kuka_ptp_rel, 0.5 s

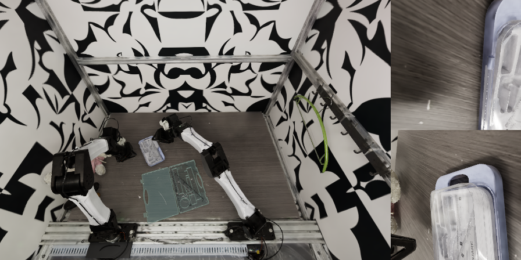R joints 37 158 143 -33 -37 38, 469 167 68, 7 80 -59, 26 -59 -76, 41. L joints 9 105 64 -32 23 -25, 381 291 43, 30 -36 -88, 43 -78 46, 5. Camera -117 -59 889, 62 0 -78, -1 -100 0

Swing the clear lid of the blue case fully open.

R: PTP_REL {A1 -0.02, A2 2.55, A3 -5.65, A4 6.49, A5 0.38, A6 -0.10}
R: GRIP(39.7)
L: PTP_REL {A1 -2.69, A2 4.45, A3 1.04, A4 3.70, A5 -1.48, A6 -2.67}
L: GRIP(4.0)
